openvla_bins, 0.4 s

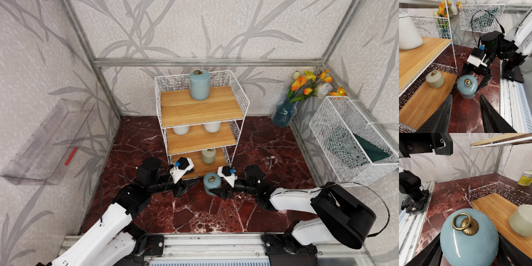R 61 214 789, -93 -1 38, 28 -70 66, 75. L -22 164 690, 85 -7 52, 41 70 -59, 48. Camera 880, 1 -63 -77

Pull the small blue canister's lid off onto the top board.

128 128 129 127 127 128 166 128 128 128 128 128 128 128
